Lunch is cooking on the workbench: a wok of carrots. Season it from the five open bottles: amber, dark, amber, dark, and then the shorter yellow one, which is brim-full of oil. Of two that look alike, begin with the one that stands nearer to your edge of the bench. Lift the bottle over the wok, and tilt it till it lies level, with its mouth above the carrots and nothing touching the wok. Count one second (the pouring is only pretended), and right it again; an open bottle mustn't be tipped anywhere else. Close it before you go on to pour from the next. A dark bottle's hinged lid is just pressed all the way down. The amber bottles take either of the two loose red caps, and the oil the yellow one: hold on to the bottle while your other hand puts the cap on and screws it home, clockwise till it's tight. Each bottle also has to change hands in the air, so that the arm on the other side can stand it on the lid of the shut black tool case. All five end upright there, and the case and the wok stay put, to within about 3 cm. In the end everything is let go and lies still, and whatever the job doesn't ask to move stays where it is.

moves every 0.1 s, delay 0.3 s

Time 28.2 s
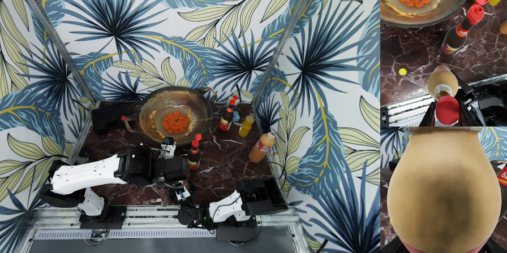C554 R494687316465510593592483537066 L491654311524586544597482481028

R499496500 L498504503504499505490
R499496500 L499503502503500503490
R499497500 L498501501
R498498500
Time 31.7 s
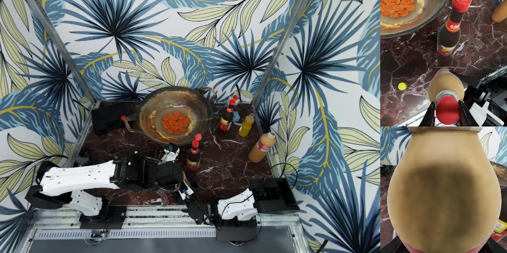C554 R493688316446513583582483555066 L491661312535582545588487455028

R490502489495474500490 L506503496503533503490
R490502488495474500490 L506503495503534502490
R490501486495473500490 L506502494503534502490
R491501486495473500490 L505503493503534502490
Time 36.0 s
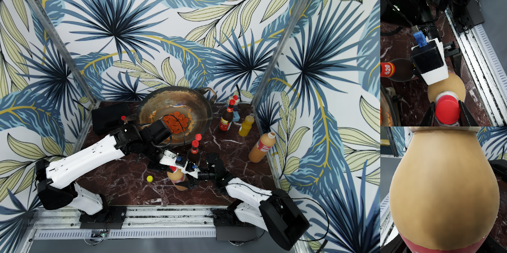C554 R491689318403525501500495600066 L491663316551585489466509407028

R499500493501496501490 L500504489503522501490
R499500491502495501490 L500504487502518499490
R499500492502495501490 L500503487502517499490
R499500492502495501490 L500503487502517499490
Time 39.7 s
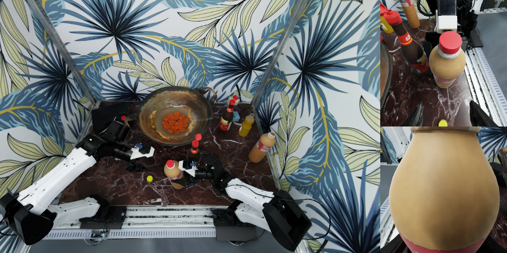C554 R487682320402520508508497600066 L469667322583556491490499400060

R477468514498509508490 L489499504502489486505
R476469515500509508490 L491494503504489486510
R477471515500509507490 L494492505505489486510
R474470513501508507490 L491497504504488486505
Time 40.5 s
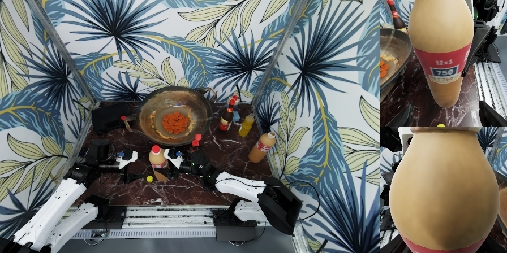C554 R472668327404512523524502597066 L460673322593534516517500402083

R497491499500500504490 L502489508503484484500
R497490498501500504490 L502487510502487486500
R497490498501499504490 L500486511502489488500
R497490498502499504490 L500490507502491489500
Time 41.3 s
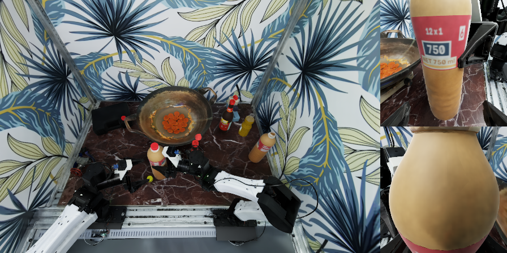C554 R470666328404510527527503596066 L461678320593511536536498407092

L497488507503493493500
L497486507503494495500
L497487506503495495500
L498489505502496496500
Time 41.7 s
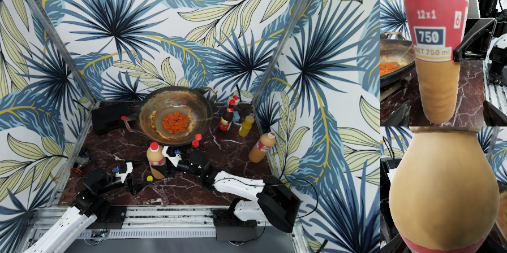C554 R470665328404508526527503596066 L462679319593506537537496407092

L498489504503497496500
L498490503502497497500
L499493502502498498500
L499496501
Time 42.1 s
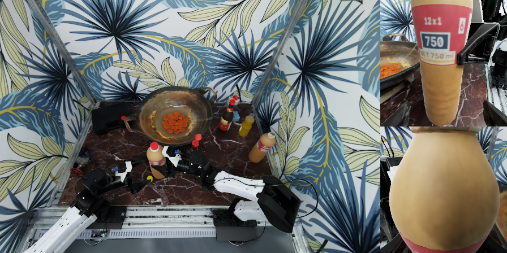C554 R470665328404508527527503596067 L462678320592504540540496408092

hold
hold
hold
L511492507504499497500
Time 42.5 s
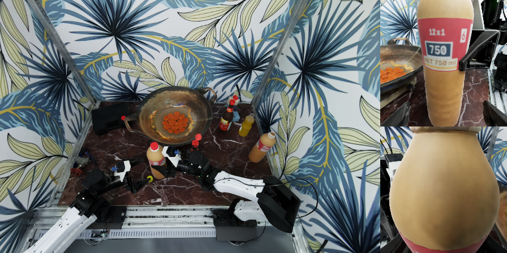C554 R470665328404508527527503596067 L461676321591501542542497409092

L521484514507498495500
L530490518505498496500
L531494520504497498500
L524489518506497497500
L520484515507497496500
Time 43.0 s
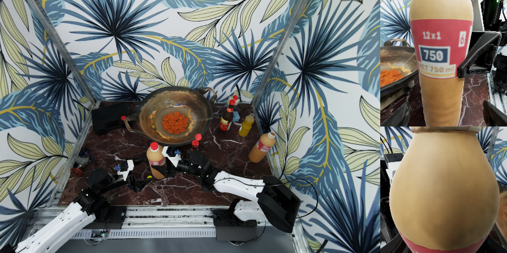C554 R470665328404508527527503596067 L466677322592502540540497408092

L512477511508497494500
L507476506508498494500
L502481504507499495500
L501486504505499497500
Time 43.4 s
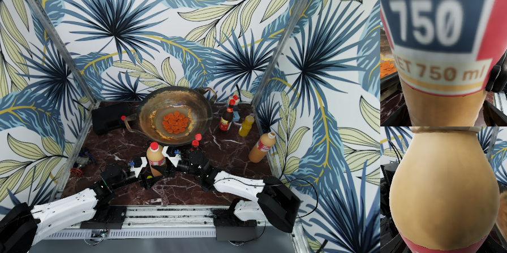C554 R470665328404508527527503596067 L474682326591508540541494409092

L501490503504500498460
L502493502503500499460
L501494502502500500460
L502494500502502500460
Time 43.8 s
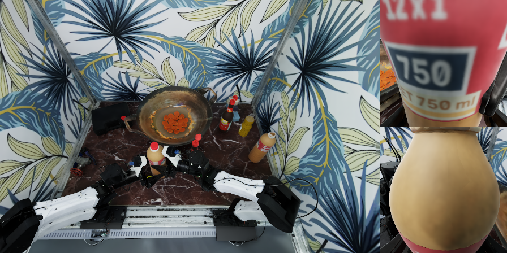C554 R470665328404508527527503596067 L475678327591503542542497409083

L502495499501501500460
R500502501 L502496498501502499460
R500503501499499500526 L502497498
R500503501499499500526 L501497499
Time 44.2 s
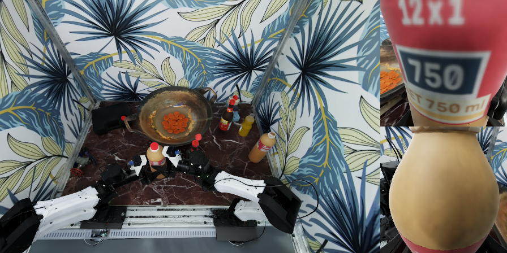C554 R470664328404508527527502596067 L475678328590502543543498410067

R500503501499500500523 L502497498
R500507500 L501495499
R500510500497500498500 L500495500
R501511501497500498500 L500496500
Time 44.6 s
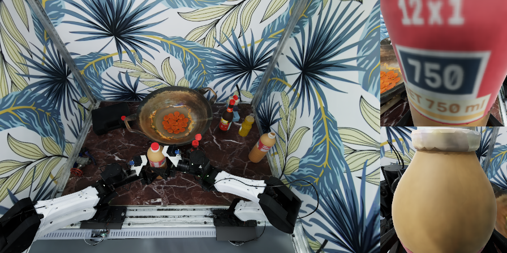C554 R470662328404506527527501596091 L475678328591503542542498409067

R500510500498500497500 L500497500
R514513494497499496500 L499498500
R528514489497499496500 L499497501
R537516486496499495500 L499498500
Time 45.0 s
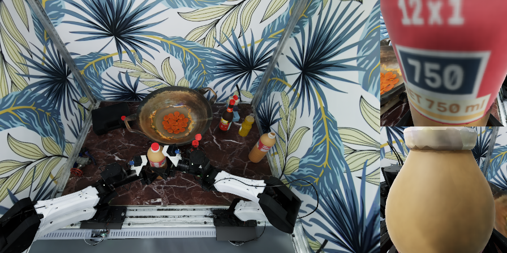C554 R470662328404505527527502596091 L476678327591502541541498409067

R540516485496501494500 L486500506500497500490
R540521486494502492500 L472502511498494501490
R542530486493504489500 L461507515496492503490
R529529490493502490500 L473516507494496505490
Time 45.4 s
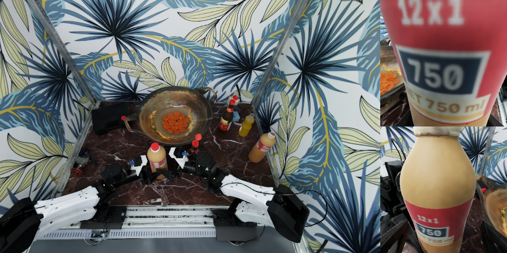C554 R478663326404506528529502596091 L475677327591502541541498409067

R527533490493503489500 L476524505491497506490
R529536491492505488500 L474525507491497505490
R537542490492508486500 L464520513492493504490
R531532491494506488500 L471516509494494503490
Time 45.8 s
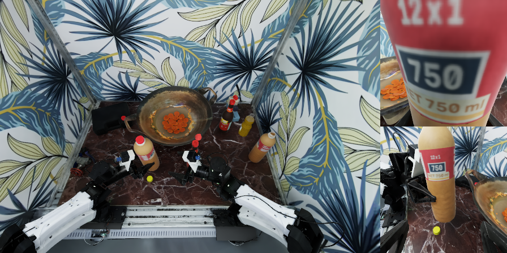C554 R490664323406509533533503594092 L464671333586495551551501414067

R530532496494507488500 L475516506494496502490
R531537499492508487500 L473514508494496502490
R536538499492509487500 L465512514495492501490
R528533497493506490500 L473510510495494501490
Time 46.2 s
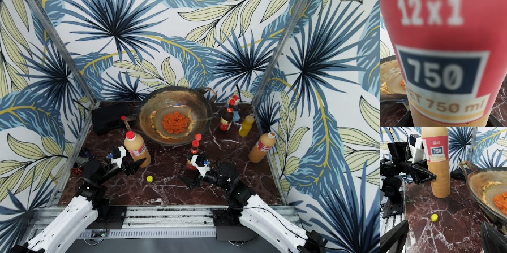C554 R500668321409515539540504592092 L453670338580496559560502420067

R524534500493505490500 L476507509496495501490
R524536505492506489500 L474505513497494500490
R528534510494508490500 L466503519498491500490
R521526506496505492500 L473500516499493500490
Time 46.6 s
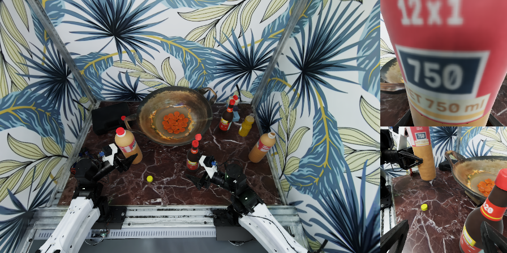C554 R510673323416522549551503586092 L442671343573497568568502427067

R518529506495504492500 L474497515500493500490
R518531509494504491500 L473495517501492500490
R522536515492507490500 L466496523501489500490
R517533511492505492500 L472498519500492500490
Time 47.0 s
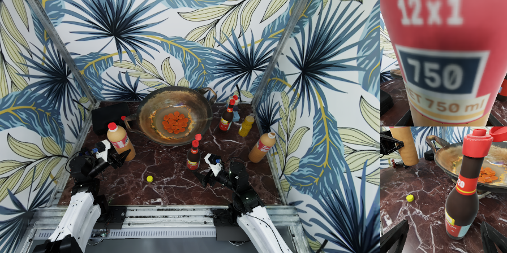C554 R518680329425530558562503579092 L432672349566499575575500434067

R507523502495500495500 L473499521499491500490
R500512497499497497500 L472498522499491500490
R498506495500497498500 L467497527500489500490
R498506496500497499500 L471500523499489499490
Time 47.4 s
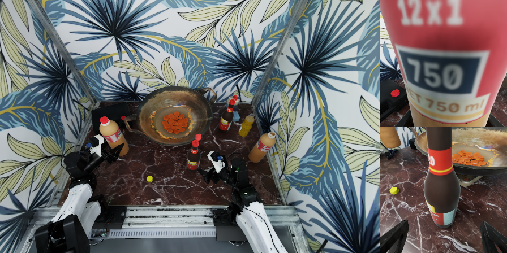C554 R525688334433540563569503572092 L422672355557500582582500443067

R499506496 L472501524499489499490
R499506496 L470500528499487499490
R499505496 L464501534498485499490
R499503497 L468502528498486499490
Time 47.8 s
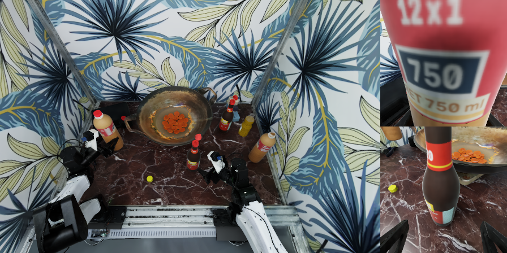C554 R525688334433541562569503573092 L414671363551500586586500449067

R499501498 L469503528498486499490
L469503531498486499490
L466504537498485498490
L472505529498487498490
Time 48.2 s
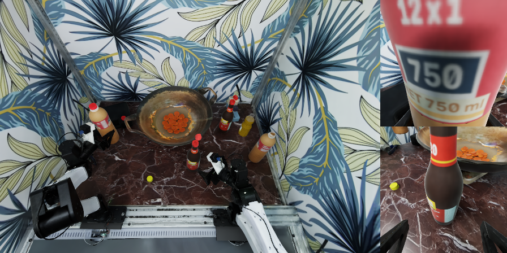C554 R525690333432541561567502574092 L406670372542500591591500458067

L473505529498486498490
L473504531498486499490
L470504538498485498490
L476506531497488498490
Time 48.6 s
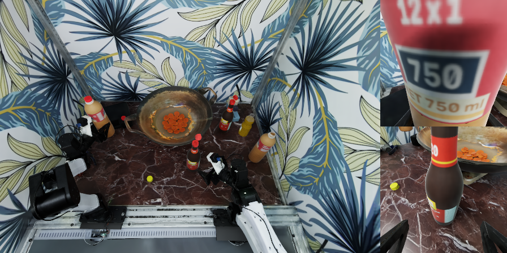C554 R525689333432541561567502574092 L398670382531501595595500469067

L476508530497487498490
L475508531497487498490
L472509537497486498490
L476510529497488498490
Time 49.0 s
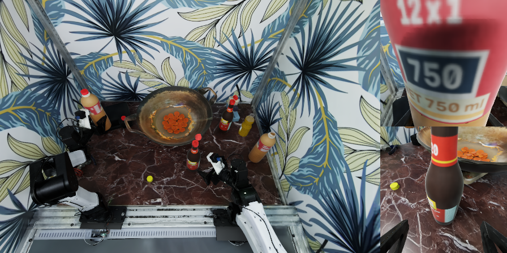C554 R525690333432541561567502574092 L390670392520501598598500480067

L476512528497487497490
L475513530497487497490
L472513537497486497490
L476513529496488497490
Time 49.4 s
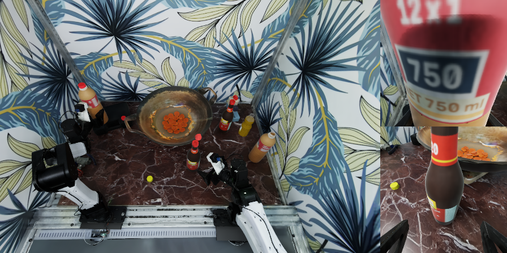C554 R525690333432541561567502574092 L383670402510501599599501490067

L475515527496487497490
L474518529496487497490
L472520534496487497490
L477522527495488497490
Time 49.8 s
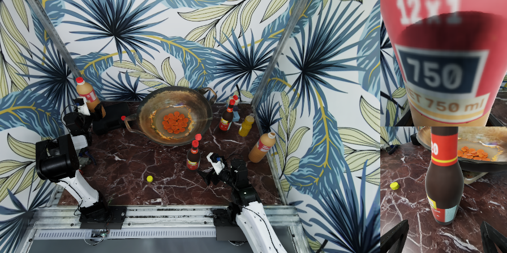C554 R525690333432541561567502574092 L376670412500500600600501500067

L481522522494490497490
L484520519495491497490
L486519519496492497490
L487520516496493497490
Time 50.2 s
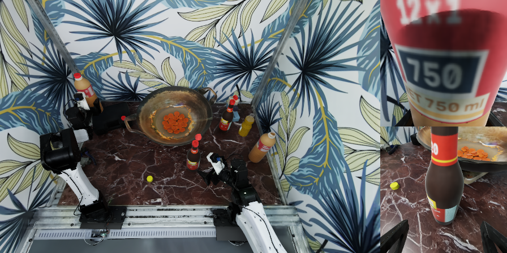C554 R525690333432541561567502574092 L369672422490500600600501510067

L490521513495494497490
L491520511495495497490
L493518510496495497490
L494517509496496497490
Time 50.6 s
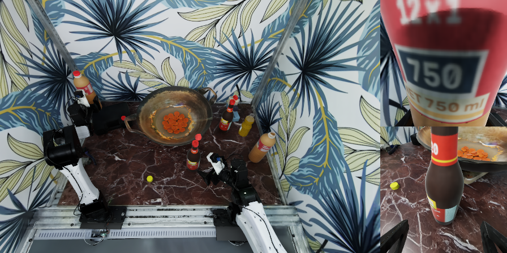C554 R525690333432541561567502574092 L365673428484499599599501516067

L494518509496496497490
L494518509496496497490
L495518507495496497490
L496517504495497497490
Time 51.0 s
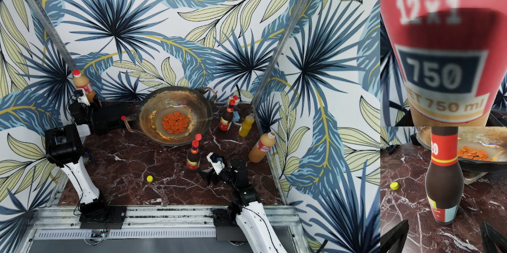C554 R525690333432541561567502574092 L363674430482499598598501518067

L498517502495498497490
L498516501496498497490
L499516501496498497490
L498516501496498497490
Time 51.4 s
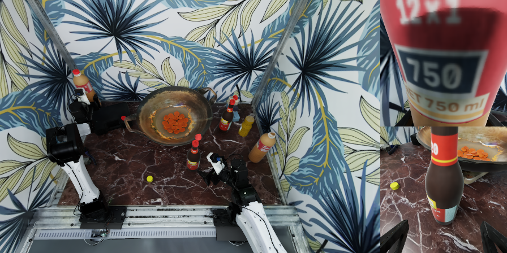C554 R525690333432541561567502574092 L362675432480500598598501520067

L499515501496498497490
L500511501497499498490
L500505501
hold
